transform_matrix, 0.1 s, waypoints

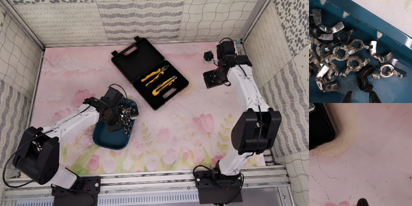R 403 -300 138, 24 7 -97, 25 -97 -1, 0. L 256 126 42, 3 -16 -99, -98 -21 0, 21. Camera -8 -29 924, 38 -2 -92, -5 -100 0
right matrix: 0.937 0.255 0.240 0.403 0.244 -0.967 0.072 -0.300 0.250 -0.009 -0.968 0.138; gripper: 0.000
left matrix: 0.211 -0.977 0.034 0.256 -0.963 -0.214 -0.164 0.126 0.168 0.002 -0.986 0.042; gripper: 0.021

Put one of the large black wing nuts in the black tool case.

right matrix: 0.936 0.257 0.243 0.404 0.247 -0.967 0.071 -0.301 0.253 -0.007 -0.967 0.138; gripper: 0.001
left matrix: 0.219 -0.975 0.040 0.255 -0.962 -0.222 -0.158 0.125 0.163 -0.004 -0.987 0.036; gripper: 0.022
